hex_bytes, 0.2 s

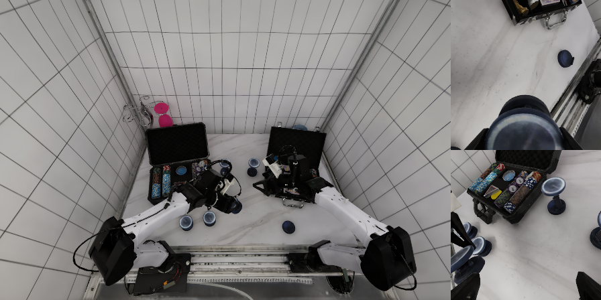R 158 693 407, -76 55 36, 58 32 74, 91. L 30 739 318, 67 73 12, 66 -51 -56, 61. Camera 892, 0 77 64, 100 0 0

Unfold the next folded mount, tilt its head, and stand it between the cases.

7DB7067748F68DD7B70168828EC7AA6748DF740C9F
